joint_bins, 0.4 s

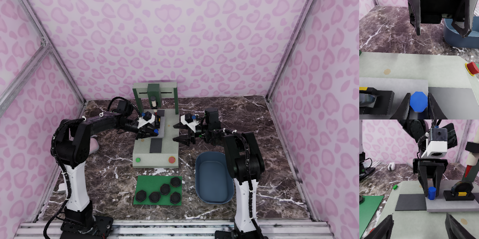R joints 17 123 74 16 -76 -32, 396 -10 137, -9 99 -13, 100 9 -2, 68. L joints -8 119 79 -25 59 59, 417 96 95, 8 -88 -46, -99 -12 5, 24. Camera -123 -116 898, 62 10 -78, 12 -99 -3

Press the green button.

128 128 128 128 128 128 183 138 113 126 108 127 132 97
